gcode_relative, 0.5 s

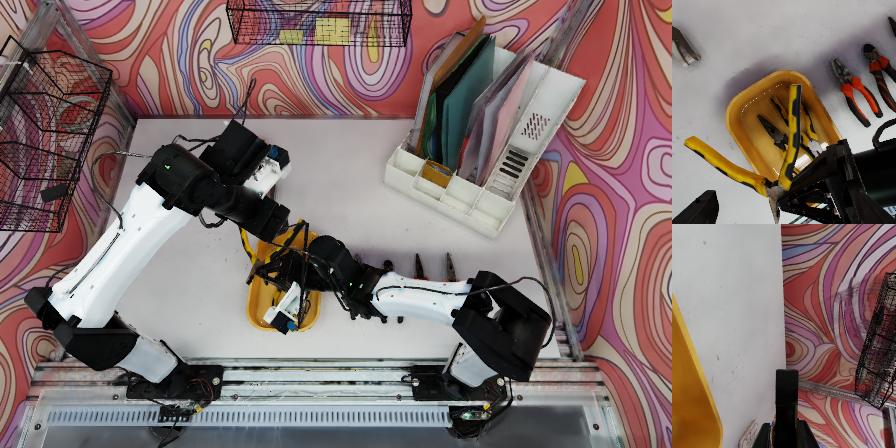R 191 108 159, 19 93 -32, 6 32 95, 14. L 251 85 282, 26 -28 -92, -57 -82 9, 75. Camera -110 -45 933, 47 0 -88, 0 -100 0

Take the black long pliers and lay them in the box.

T1 G91 G1 X0.1 Y0.2 Z23.0 A4.2 B-3.4 C0.6 S0.0
T2 G91 G1 X0.1 Y-0.1 Z0.0 A0.0 B0.0 C0.0 S75.9
